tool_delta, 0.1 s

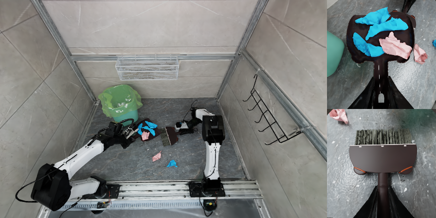R 134 888 505, -62 77 -16, -25 0 97, 22. L -205 786 397, 45 80 40, 64 2 -77, 28. Camera 902, 0 77 64, 100 0 0

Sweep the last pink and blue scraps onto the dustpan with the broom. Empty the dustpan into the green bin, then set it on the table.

R498499501500499500478 L570508464502506492472
